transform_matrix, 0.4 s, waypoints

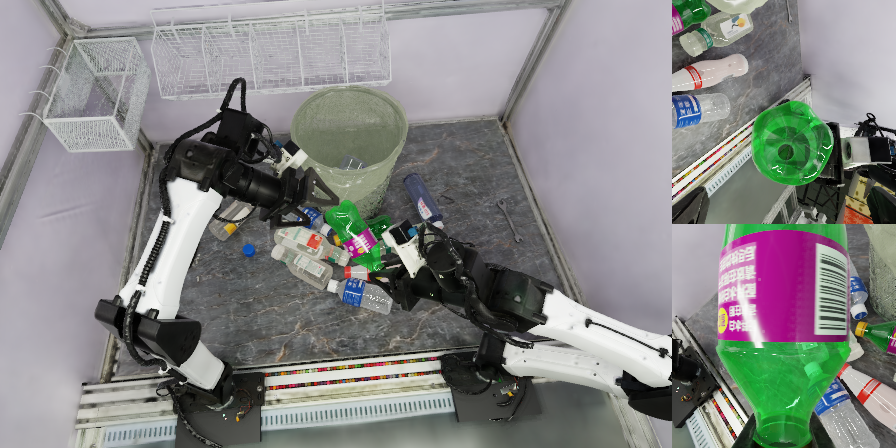R 156 -59 254, 45 72 -52, 66 -67 -35, 29. L 250 47 346, -11 -81 -58, -12 -57 81, 92. Camera -110 32 940, 48 -2 -87, -9 -100 -2
right matrix: 0.601 0.657 0.454 0.156 0.179 -0.665 0.725 -0.059 0.779 -0.354 -0.518 0.254; gripper: 0.029
left matrix: 0.986 -0.125 -0.109 0.250 -0.161 -0.569 -0.806 0.047 0.038 0.812 -0.582 0.346; gripper: 0.092

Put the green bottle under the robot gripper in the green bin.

right matrix: 0.595 0.659 0.460 0.156 0.175 -0.665 0.726 -0.058 0.784 -0.351 -0.511 0.257; gripper: 0.000
left matrix: 0.986 -0.139 -0.093 0.239 -0.158 -0.583 -0.797 -0.010 0.056 0.800 -0.597 0.314
